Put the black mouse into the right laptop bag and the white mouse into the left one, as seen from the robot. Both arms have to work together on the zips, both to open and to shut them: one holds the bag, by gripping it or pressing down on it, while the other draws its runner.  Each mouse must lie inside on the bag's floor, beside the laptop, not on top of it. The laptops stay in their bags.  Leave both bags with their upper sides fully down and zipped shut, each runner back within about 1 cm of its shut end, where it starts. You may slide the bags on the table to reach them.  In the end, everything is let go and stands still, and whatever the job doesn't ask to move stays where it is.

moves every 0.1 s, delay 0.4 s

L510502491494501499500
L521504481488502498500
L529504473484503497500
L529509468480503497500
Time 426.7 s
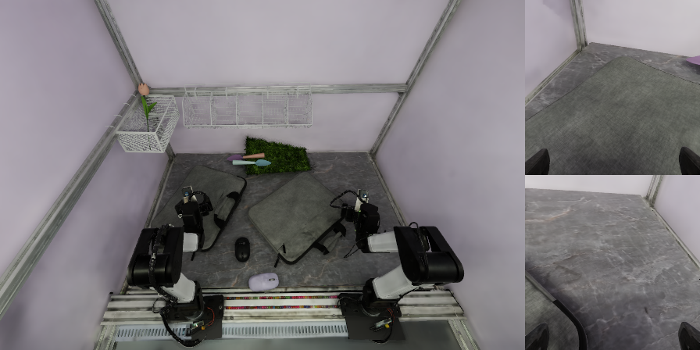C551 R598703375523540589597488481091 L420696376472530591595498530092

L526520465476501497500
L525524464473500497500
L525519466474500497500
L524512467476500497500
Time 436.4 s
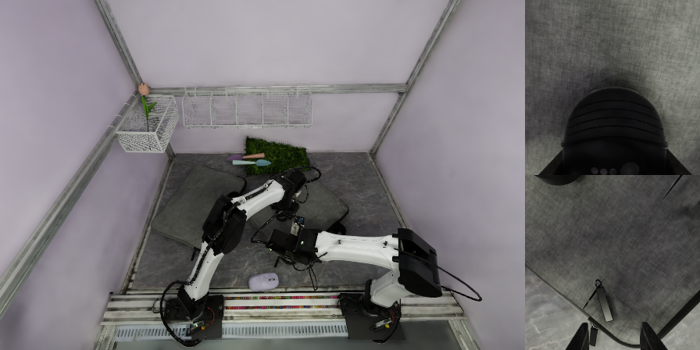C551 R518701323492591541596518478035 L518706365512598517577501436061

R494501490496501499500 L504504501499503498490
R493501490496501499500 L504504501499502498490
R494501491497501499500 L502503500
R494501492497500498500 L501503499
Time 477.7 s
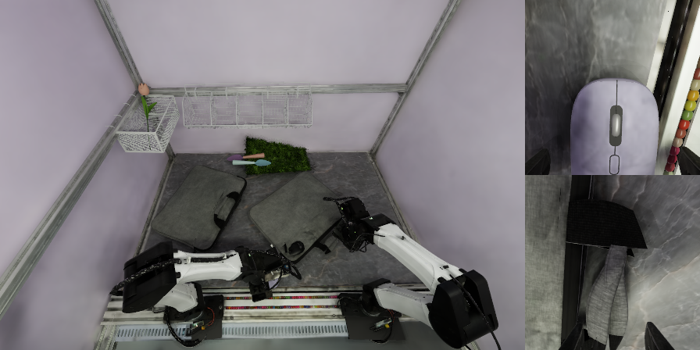C551 R571704336492596526574523437042 L496717298523597502519497402091

R498494501 L501501500
R499498500
hold
hold
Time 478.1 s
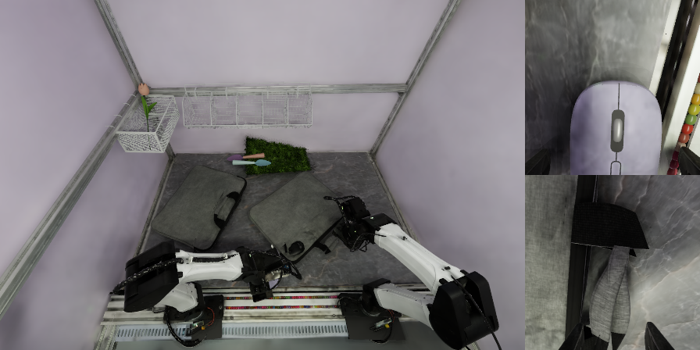C551 R571702336491596528574525437042 L496718298523597502520498402091

hold
R506500508499494500492 L499500500500500500460
R513500517499487500492 L499500500500500500460
R520501526500480501495 L499500500500500500460
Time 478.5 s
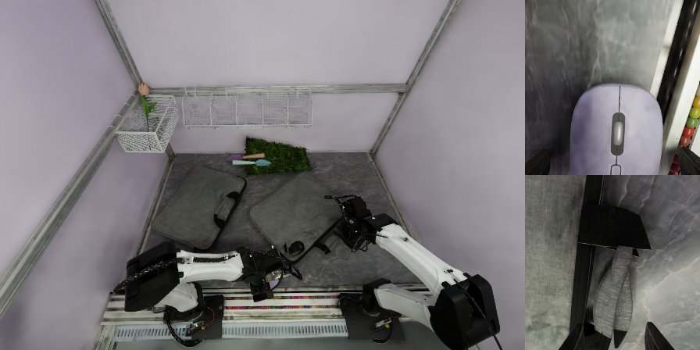C551 R571701336491595529574526438042 L496718298523597503521498402091

R522503529500473501500 L500500500500500500460
R521503531501469502500 L500485500500500500460
R520501534502466502500 L500471500500500500460
R519501533503465503500 L500457500
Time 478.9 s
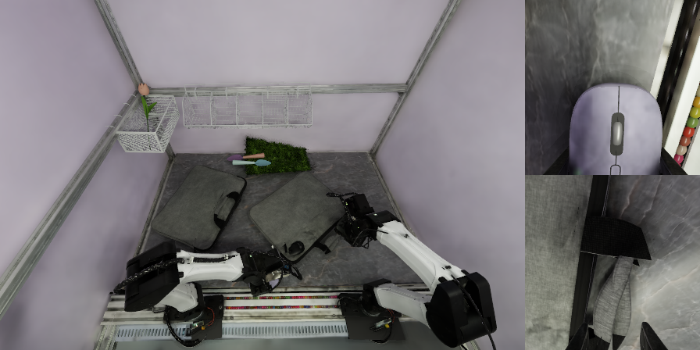C551 R574701339489596527577525441035 L496718298523597503521498402057

R519502531502465503500 L504446501
R515503523502465502500 L504448507500499499490
R510504516502466501500 L502454511499497501490
R505503508503466500500 L503469523499493502490
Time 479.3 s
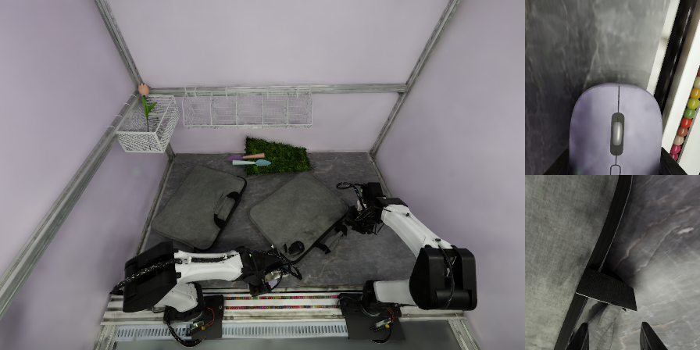C551 R583701350482596523588526460035 L495715298521598503521498402057

R504503505503467499500 L505481532499490502490
R504504505503468499500 L508492538499489503490
R505505505502469499500 L512495540499490501490
R506506505502470499500 L516492542500490499490
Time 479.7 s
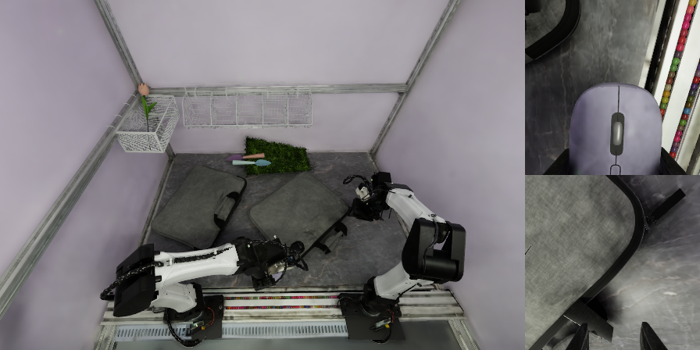C551 R590701360476595519596527490035 L499700301525597504523499403057

R506506505502470500500 L518490544501490498490
R506505505502470500500 L519490545501490498490
R505505504502470500500 L519491545501490498490
R505506504502470500500 L518492545501489498490
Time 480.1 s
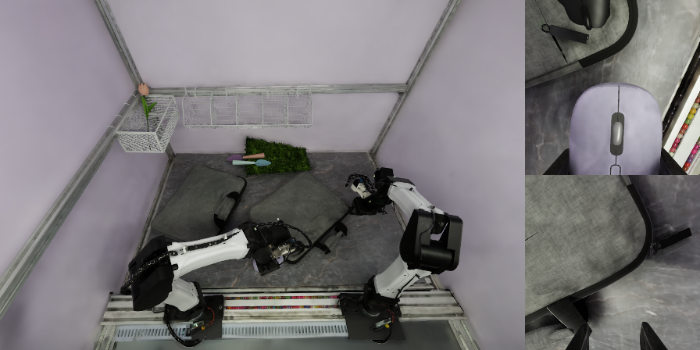C551 R592701363474595516595523521035 L501700312520598506535498406057

R504506503501471500500 L517492544501488498490
R505507503501471500500 L516492544501488498490
R505507503501471500500 L515492545501487499490
R506507502500471500500 L514493545500487499490
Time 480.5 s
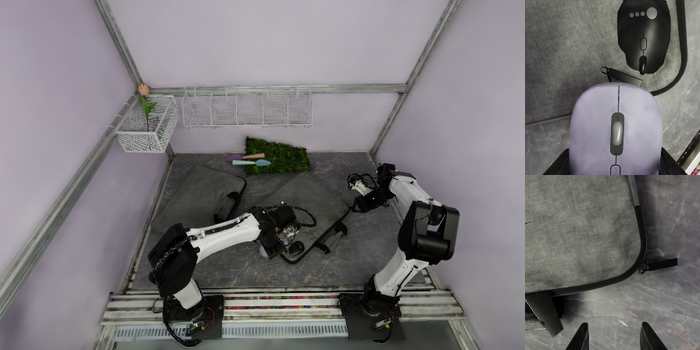C551 R596701367473595513586518548035 L506699326520598508545498411057

R507507502500471500500 L513493545500487499490
R507508501500471499500 L512494544500487500490
R507509499500471499500 L512494544500487500490
R507509499499471498500 L512496543500486500490
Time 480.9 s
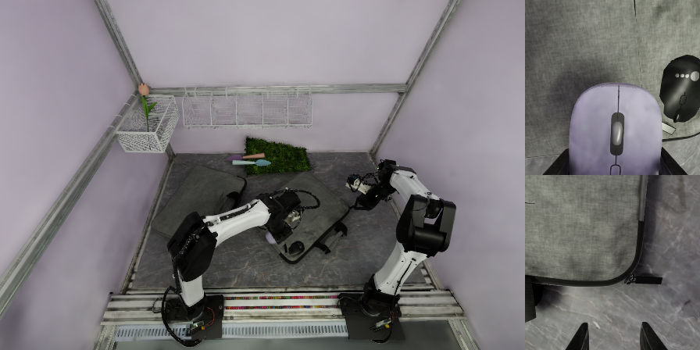C551 R598701371472596510569513571035 L512699339520597511556498417057

R508509499499472498500 L510497542500486500490
R506509496497479499500 L504497529499489501490
R505509494497481500500 L502502524499491501490
R505509494496483500500 L501507519499493501490
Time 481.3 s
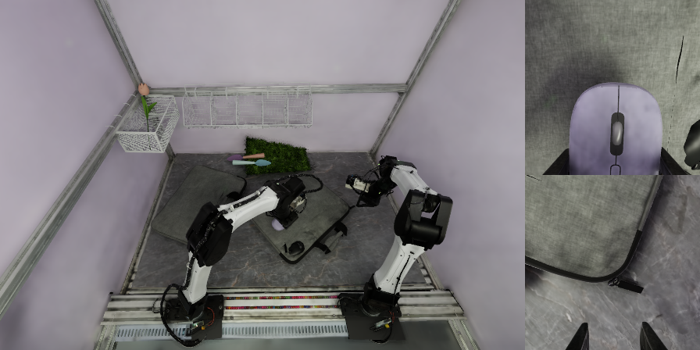C551 R601701375473596507547507588035 L517699354519597514566498425057

R505509495497483500500 L502509520500494501490
R504510494496488500500 L501507517500495501490
R503510492495489501500 L499506513500496500490
R503510493495491501500 L499504509
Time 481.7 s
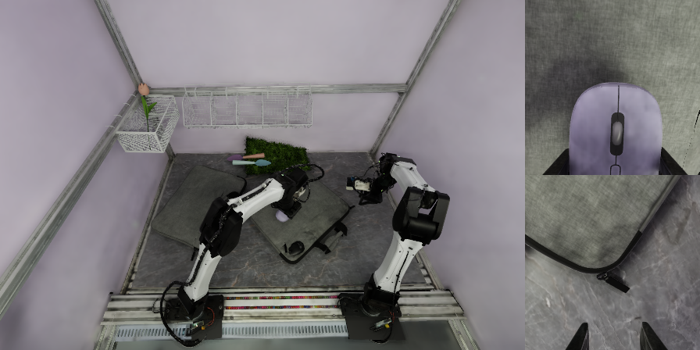C551 R603701378474597505526502597035 L521700363517597516573498432057

R503510493495491501500 L499505508
R502510492495492501500 L499508507
R502510492494493501500 L499511506
R502510493494494501500 L498512506
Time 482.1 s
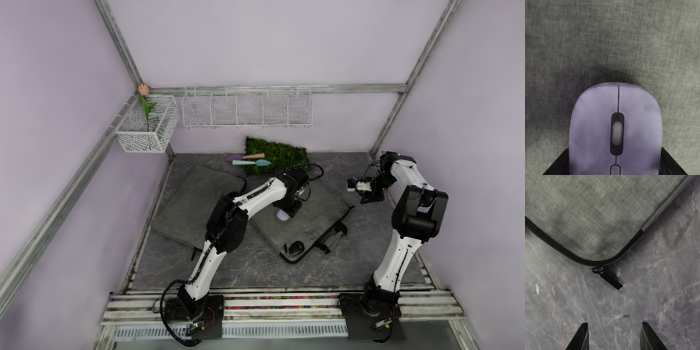C551 R605701379475597504512499599035 L521704366515598515575498434057

R502510493494494501500 L499511507
R501511491494495501500 L499509507
R500510490494497501500 L498507506
R500510489494499502500 L498505506
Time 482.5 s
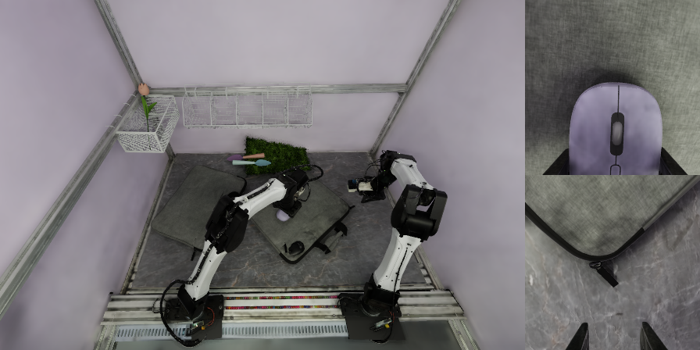C551 R605701380476597503504497600035 L521705366516598515576498435057

R499510489494500502500 L498504505
R499510490493501502500 L498504505
R499510490493501502500 L498504505
R499510490494501502500 L498504504
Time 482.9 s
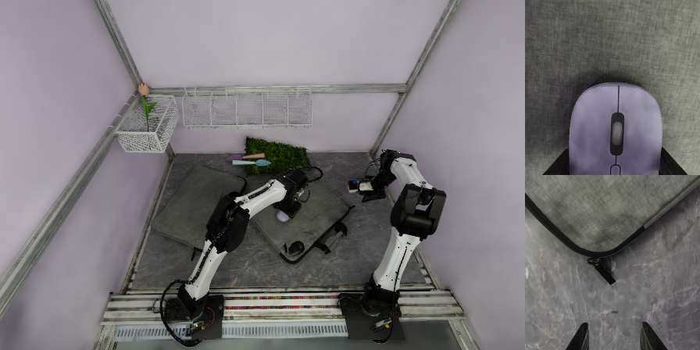C551 R606701381477597503498497600035 L522707367516597516576498435057

R500507493496501501500 L498503503
R500503495 L499503502
R499502496 L499503502
R499502497 L499503501
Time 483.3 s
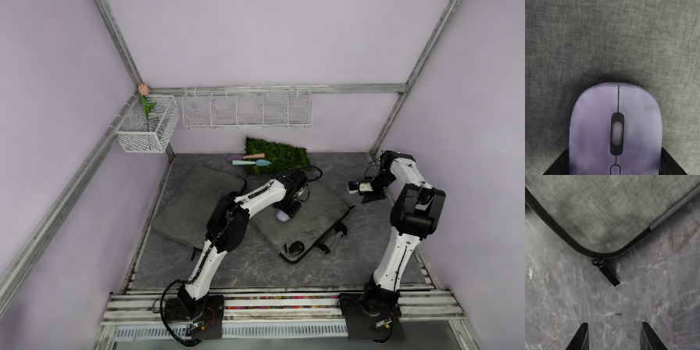C551 R606702380476597500498500600035 L522707367516597516576498435057

R499501498 L499503501
L499503501
L499503501
L499502501
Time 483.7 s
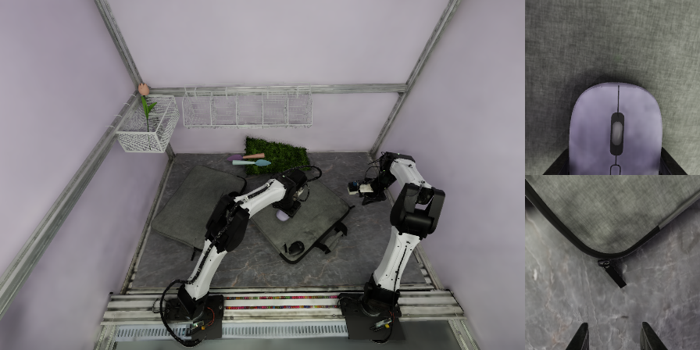C551 R606703379476597498499502600035 L521707368516597516577498436057

L499502501
L500502501
R494504503500494500500 L496510497498500503532
R489509505500487500500 L492518493495500506532
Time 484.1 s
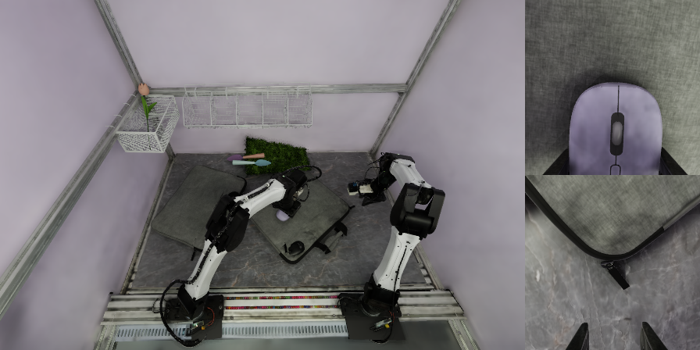C551 R606703378476597497499503600035 L521707368516597516577498436057

R487516506500486500500 L488527488492500508527
R487521507501486500500 L484533483490500510500
R491515507502489500500 L484533482489500510500
R496516507503493500500 L481539479488500511500
R498517506502495500500 L479544477486500513500
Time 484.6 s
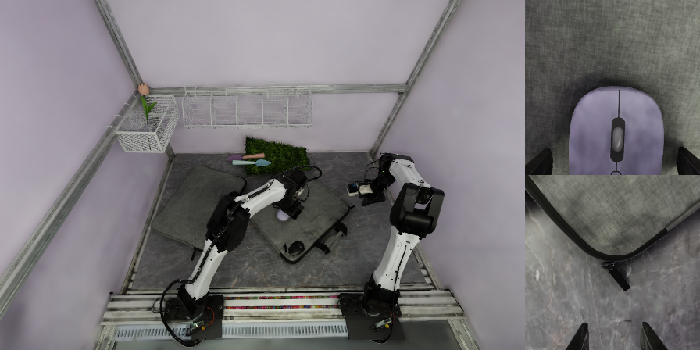C551 R605705378476597495495503600035 L522708368516597516577498436087

R498519505502497500500 L478548475485500513500
R498516505502497500500 L477549475485500514500
R498514506502497500500 L477549475486500513500
R499512507503497499500 L477549475486500513500
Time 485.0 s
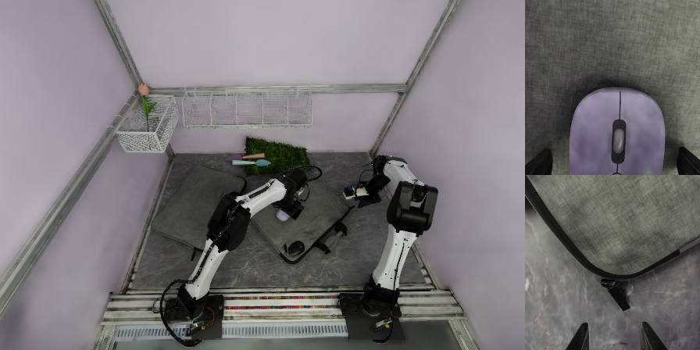C551 R603709379476597493487504599035 L522708368516597516577498436087

R498513506502498500500 L477549475486500513500
R498514504 L477549475486500513500
R498513505 L477549475486500513500
R498513505 L477549475486500513500
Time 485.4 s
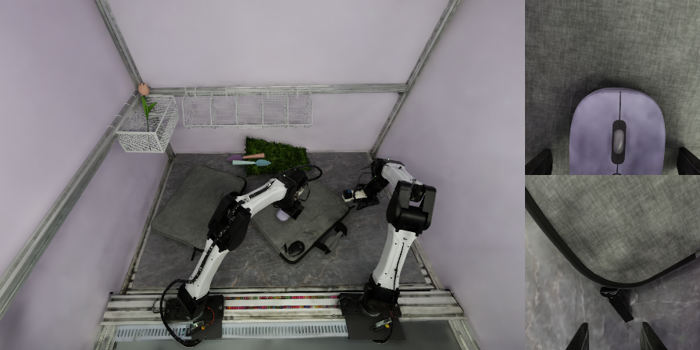C551 R603714379476597493486504599035 L522708368515598516577498436087

R498509505502498500500 L477549475486500513500
R498507505502498500500 L477549475486500513500
R498505504 L477549475486500513500
R498504504 L477549475486500513500
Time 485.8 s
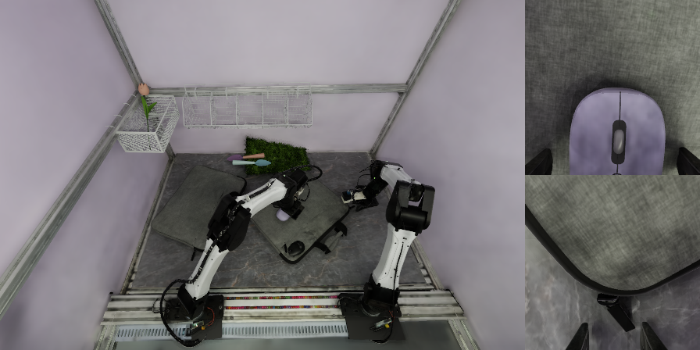C551 R603717379476597493486504599035 L522708368515598516577498436087

R498503504 L477549475486500513500
R498503503 L477549475486500513500
R498503503 L477549475486500513500
R497502502 L477549475486500513500
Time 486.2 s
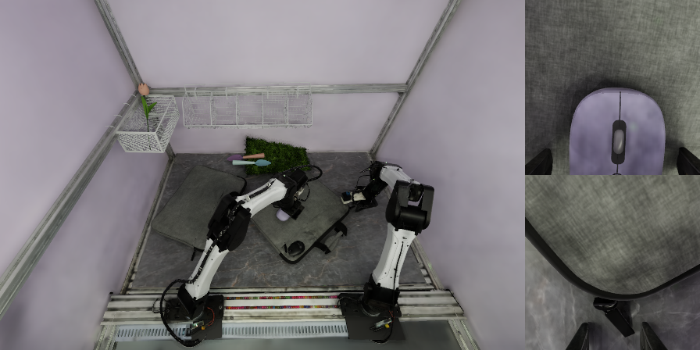C551 R603718379476597493486503599035 L522708368515598516577498436087

R497502502 L477549475486500513500
R496499502500499500495 L477549475486500513500
R494496501500499500495 L477549475486500513500
R495496501500499500492 L477549475486500513500
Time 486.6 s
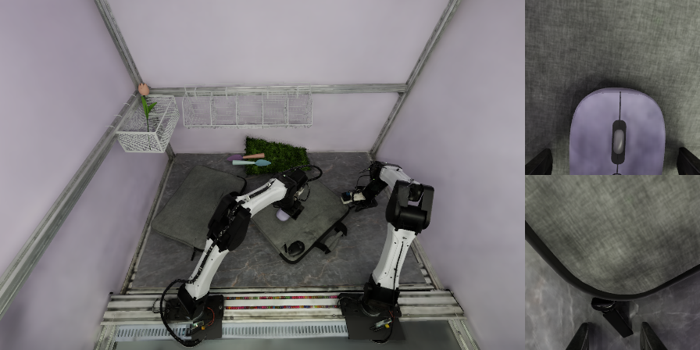C551 R603718379476597494485503599035 L522708368515598516577498436087

R497496500500499500492 L477549475486500513500
R500496499500500500492 L477549475486500513500
R501497500500501500492 L477549475486500513500
R501497500500501500492 L477549475486500513500
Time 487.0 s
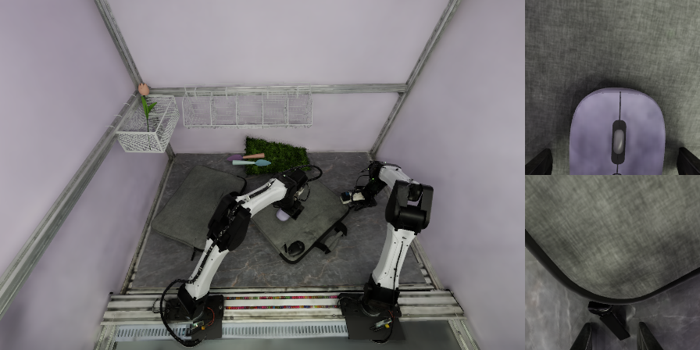C551 R602718380476597494484502599029 L522708368515598516577498436087

R501497500500501500492 L477549475486500513500
R500497500500501501493 L477549475486500513500
R500497500500501501494 L477549475486500513500
R500497500500501501495 L477549475486500513500
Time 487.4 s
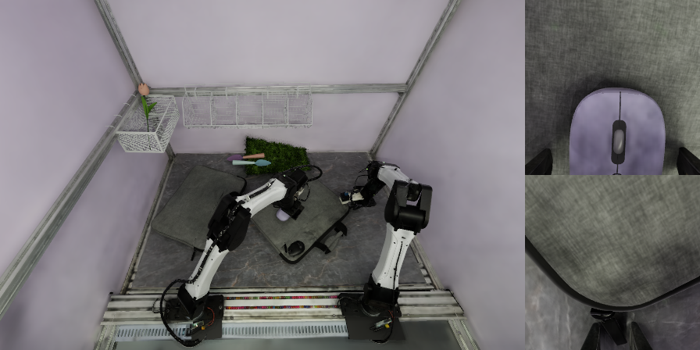C551 R602718380477597494483502599018 L522708368515598516577498436087

R500497501500501501495 L477549475486500513500
R499497501501501501495 L477549475486500513500
R499497501501501501495 L477549475486500513500
R499497501501501501506 L477549475486500513500
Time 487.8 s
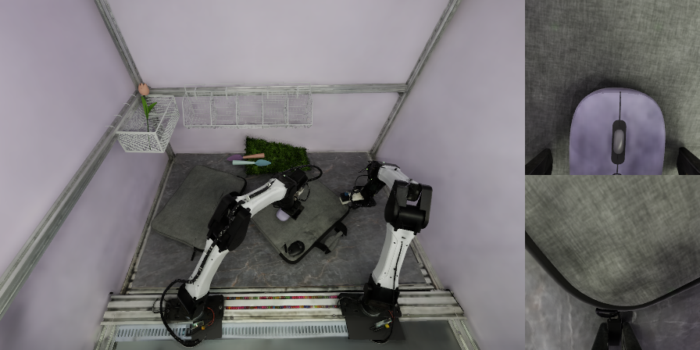C551 R602718379477597493483503598009 L522708368515598516577498436087

R499497501 L477549475486500513500
R499497501 L477549475486500513500
R498497501 L477549475486500513500
R498498501 L477549475486500513500
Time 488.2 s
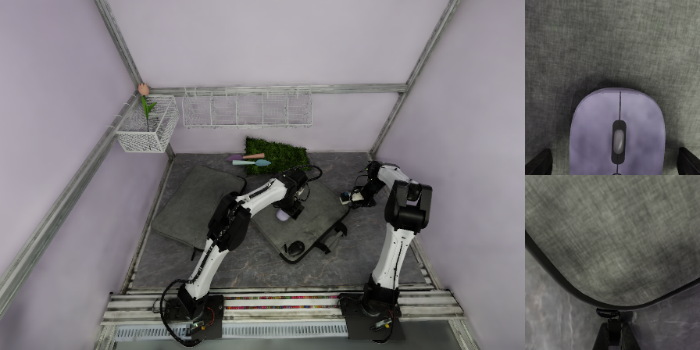C551 R602718379477597493483503598008 L522708368515598516577498436087

R498498501 L477549475486500513500
R499498501 L477549475486500513500
R499498501 L477549475486500513500
R499498501 L477549475486500513500
R498498501 L477549475486500513500
R498498501 L477549475486500513500
R499498501 L478549475486500513500
R499498501 L477549475486500513500
R499498501 L477549475486500513500
R499498501 L477549475486500513500
R499498501 L478549475486500513500
L477549475486500513500
L477549475486500513500
L477549475486500513500
L477549475486500513500
L477549475486500513500
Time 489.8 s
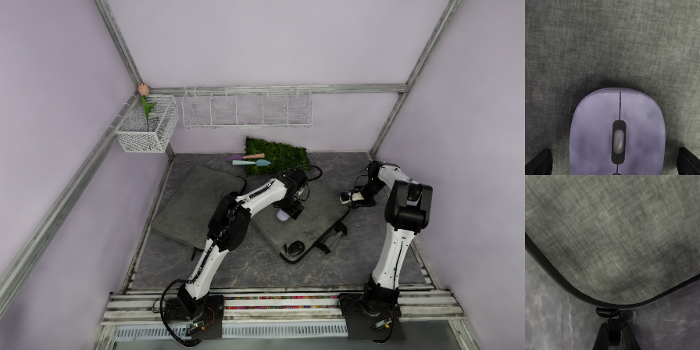C551 R602718379476597494484503599008 L522708368515598516577498436087

R501499489499507501490 L477549475486500513500
R500497478499515502493 L477549475486500513500
R497497468498522503493 L477549475486500513500
R494498463497525504493 L477549475486500513500
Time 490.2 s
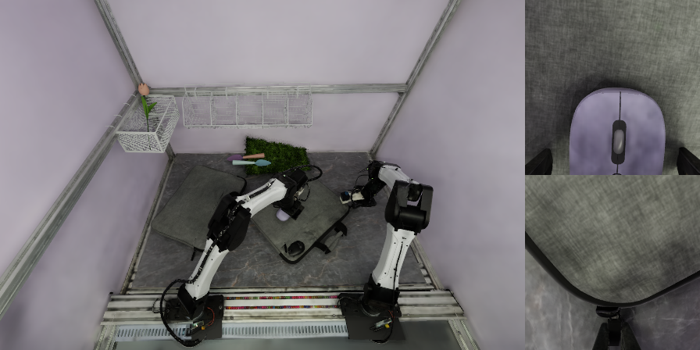C551 R602717380476597494484502599008 L522708368515598516577498436087

R490501467497527505493 L477549475486500513500
R487503470497528506493 L477549475486500513500
R487504475497529505493 L477549475486500513500
R486504476498529505493 L477549475486500513500
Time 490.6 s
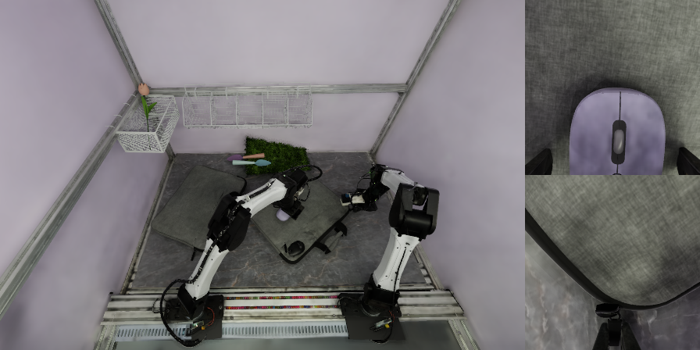C551 R601716373475597498497501600008 L522708368515598516577498436087

R485504478498530504493 L477549475486500513500
R484505478498529504493 L477549475486500513500
R485505480497530503493 L478549475486500513500
R485506480497529502493 L477549475486500513500
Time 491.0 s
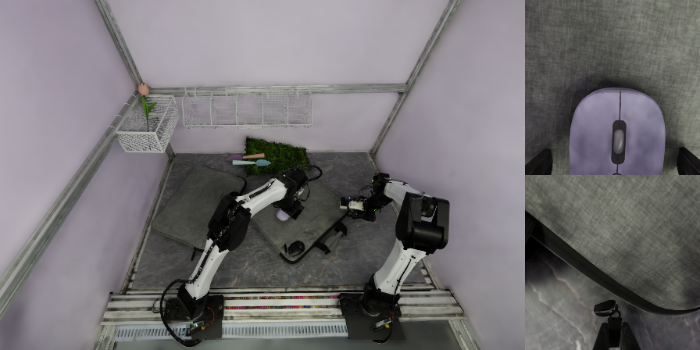C551 R596715364470595507524501597008 L522708368515598516577498436087

R482506479498520503493 L477549475486500513500
R479506478499510504493 L477549475486500513500
R479506477499501504493 L478549475486500513500
R478506476499495504493 L477549475486500513500
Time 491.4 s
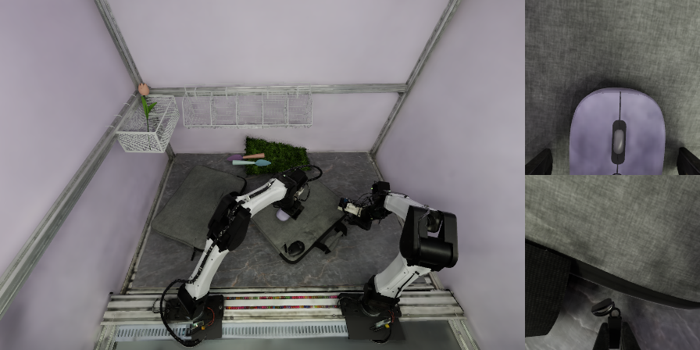C551 R591715357469594517550501586008 L522708368515598516577498436087

R476506475498492502493 L477549475486500513500
R474507474497490501493 L477549475486500513500
R473507472496489501493 L477549475486500513500
R473507472496489500493 L477549475486500513500
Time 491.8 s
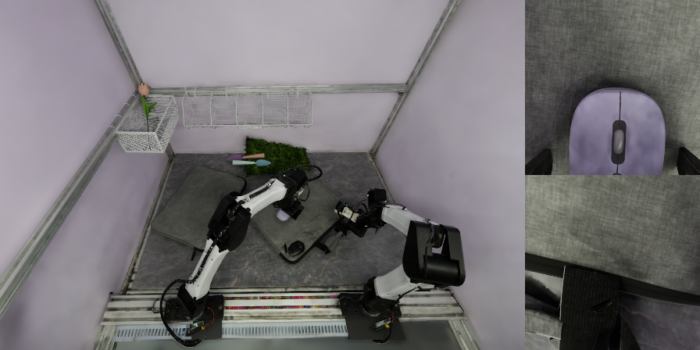C551 R584715352467592523559501581008 L522708368515598516577498436087

R474506472496491500493 L477549475486500513500
R474506472496494500493 L477549475486500513500
R474506472496496500493 L477549475486500513500
R475507472496498500493 L477549475486500513500
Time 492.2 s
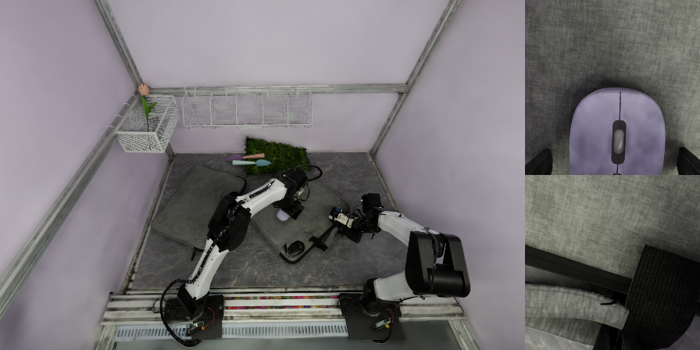C551 R577715346465591521552500585008 L522708368515598516577498436087

R475507473497498500493 L477549475486500513500
R475507473497499500493 L477549475486500513500
R475506473496499499493 L477549475486500513500
R475506474496499499493 L477549475486500513500
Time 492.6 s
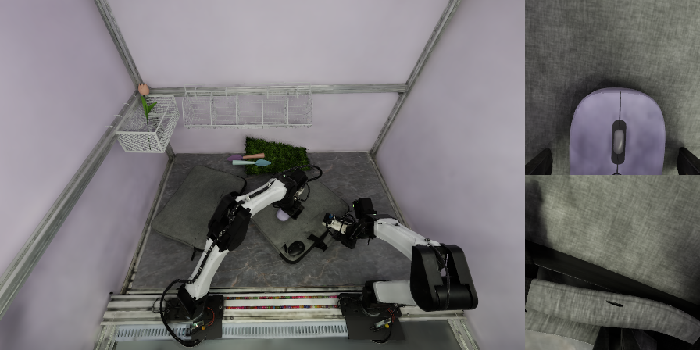C551 R570714340463591519547500588008 L522708368515598516577498436087

R476506475496499499493 L477549475486500513500
R478507475496500499493 L477549475486500513500
R478507475497501499493 L477549475486500513500
R479507476496503499493 L477549475486500513500
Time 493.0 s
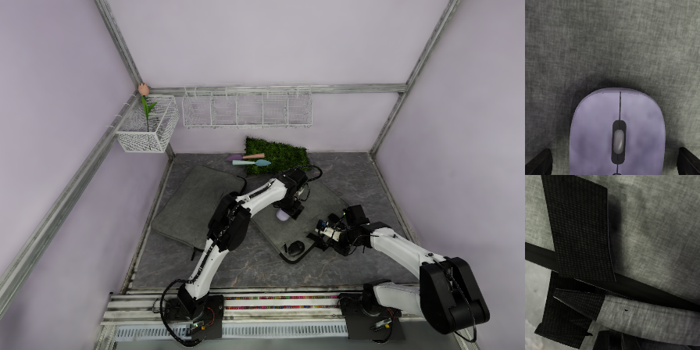C551 R562714333463591519546500589008 L522708368515598516577498436087

R479506476497505498493 L477549475486500513500
R480505477497507498493 L477549475486500513500
R483505479497516498493 L477549475486500513500
R487505482497524498493 L477549475486500513500
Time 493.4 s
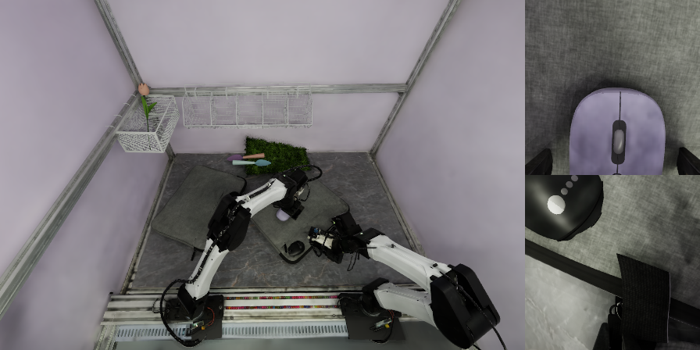C551 R553714326462591518543501590008 L522708368515598516577498436087

R490505484497530498493 L477549475486500513500
R491505485496534498493 L477549475486500513500
R493505487495536499493 L478549475486500513500
R493505488495537500493 L477549475486500513500
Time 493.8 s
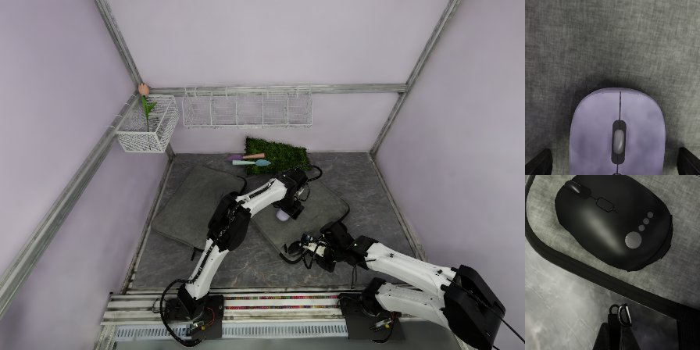C551 R545713318462591519546501589008 L522708368515598516577498436087

R492504489495538500493 L477549475486500513500
R490503489495538501493 L477549475486500513500
R490502489494537501493 L477549475486500513500
R489501489494537502493 L477549475486500513500
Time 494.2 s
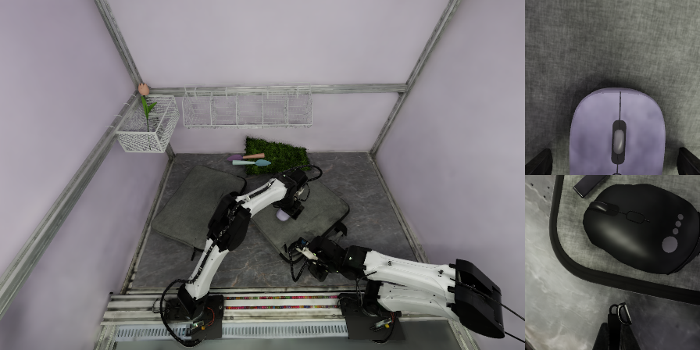C551 R539713312466591526565503576008 L522708368515598516577498436087

R486501489494536502493 L477549475486500513500
R483502489495536503493 L477549475486500513500
R477502489495534504493 L477549475486500513500
R472502490495532505493 L477549475486500513500
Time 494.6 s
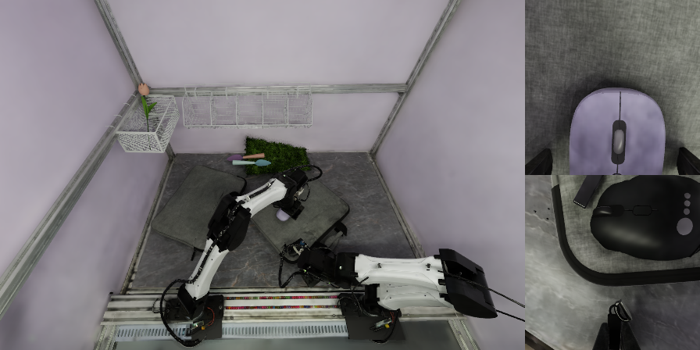C551 R534713308473591531584507553008 L522708368515598516577498436087

R466502495495530507493 L478549475486500513500
R461501500495528508493 L477549475486500513500
R458500507496526510493 L477549475486500513500
R456498513498525512493 L477549475486500513500
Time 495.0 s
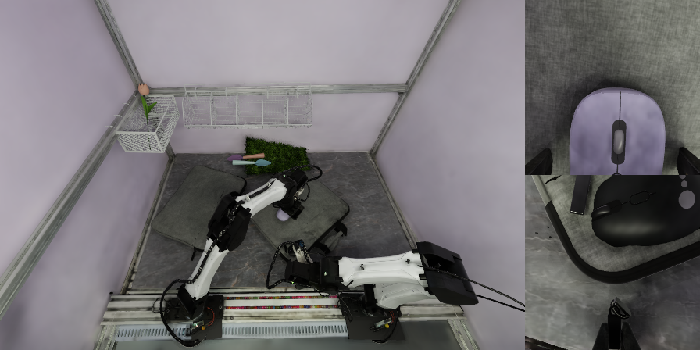C551 R529713305482592536597509525008 L522708368515598516577498436087

R458497519499523514493 L477549475486500513500
R461495523501521514493 L477549475486500513500
R464494524502518514493 L477549475486500513500
R467493520504513513493 L477549475486500513500
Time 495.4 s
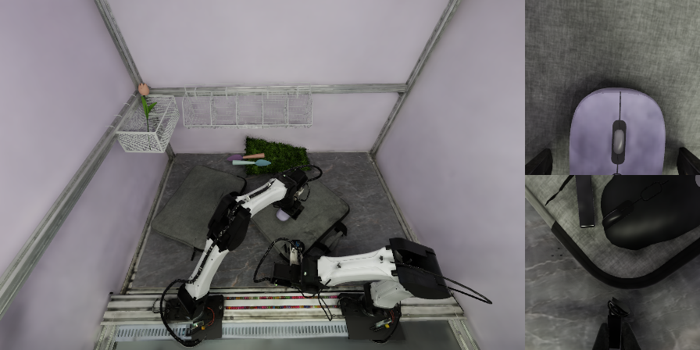C551 R522714306491593536599510498008 L522708368515598516577498436087

R470493521505509512493 L477549475486500513500
R471493522506507510493 L477549475486500513500
R470493524506506510493 L478549475486500513500
R470493524507505510493 L477549475486500513500
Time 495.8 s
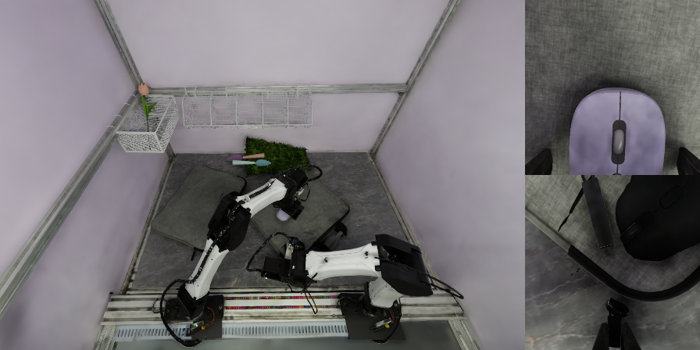C551 R516714308493594533597514481008 L522708368515598516577498436087

R471493524507504510493 L477549475486500513500
R471493525508504510493 L477549475486500513500
R471493526508504510493 L477549475486500513500
R472494524508503509493 L477549475486500513500
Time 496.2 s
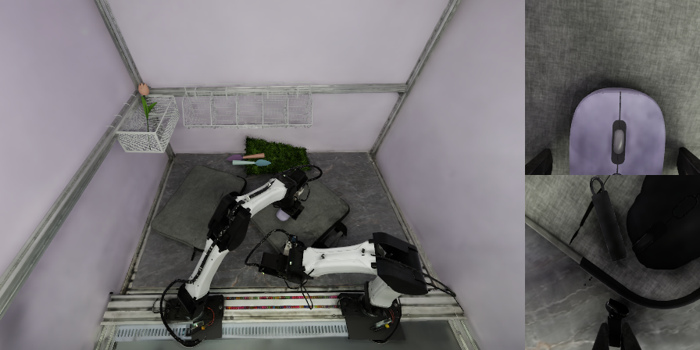C551 R514714310493594532596515477008 L522708368515598516577498436087

R474494522508503509493 L477549475486500513500
R475494520509503508493 L477549475486500513500
R476494520509502508493 L477549475486500513500
R476493519509502508493 L477549475486500513500
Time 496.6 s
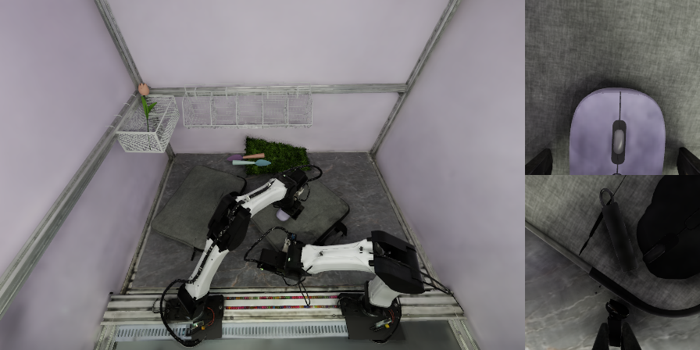C551 R513714312492595531596516475008 L522708368515598516577498436087

R476494519509502508493 L477549475486500513500
R477493518508502508493 L477549475486500513500
R479492515508502508493 L477549475486500513500
R481491513508501508493 L477549475486500513500
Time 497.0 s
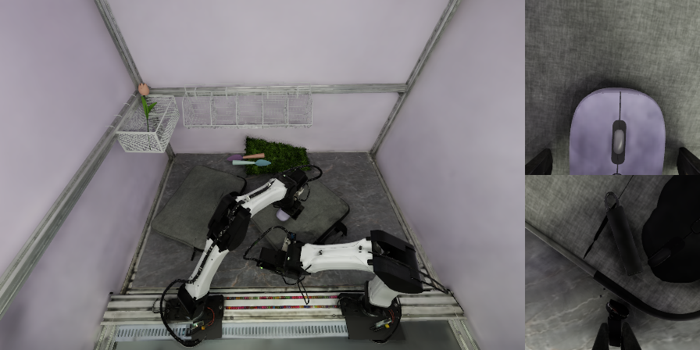C551 R513714313492595531595516475008 L522708368515598516577498436087

R484491512508501507493 L477549475486500513500
R487492511507501506493 L477549475486500513500
R488493509506501505493 L477549475486500513500
R490494508505501505493 L477549475486500513500
